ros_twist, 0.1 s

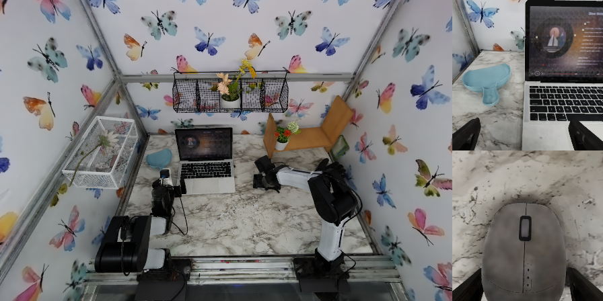R 381 -141 15, 39 -5 -92, -10 -100 1, 84. L 354 312 120, 97 4 -25, 4 -100 0, 93. Camera -119 65 884, 64 -1 -77, -1 -100 0

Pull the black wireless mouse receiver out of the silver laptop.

right_twist: {linear: {x: -0.003, y: -0.003, z: 0.029}, angular: {x: 0.00, y: 0.00, z: 0.00}}
right_gripper: {position: 0.084}
left_twist: {linear: {x: 0.000, y: 0.000, z: 0.000}, angular: {x: 0.00, y: 0.00, z: 0.00}}
left_gripper: {position: 0.093}
